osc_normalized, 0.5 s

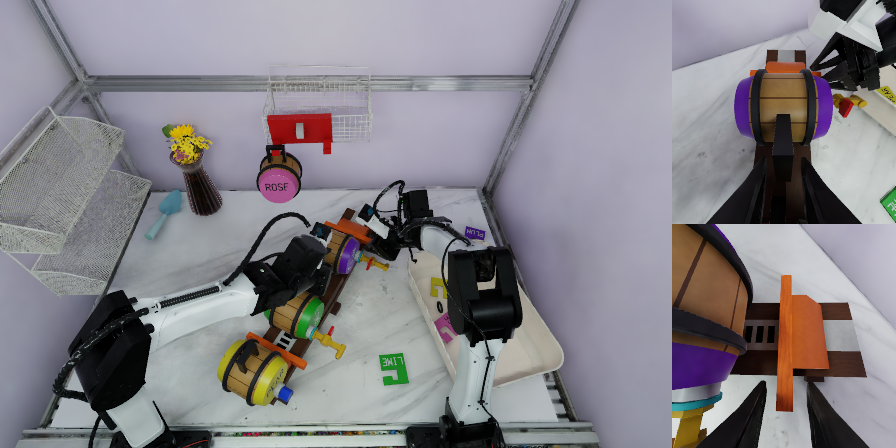R 469 -160 87, 40 58 -71, 87 -48 10, 38. L 351 -23 148, 65 -32 -69, -44 -90 0, 34. Camera -126 -55 884, 64 -1 -77, -2 -100 0

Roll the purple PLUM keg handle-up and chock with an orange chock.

[0.003, -0.003, -0.004, -0.004, -0.001, 0.010, 1.00, 0.001, 0.001, -0.006, 0.005, 0.013, -0.013, 0.66]
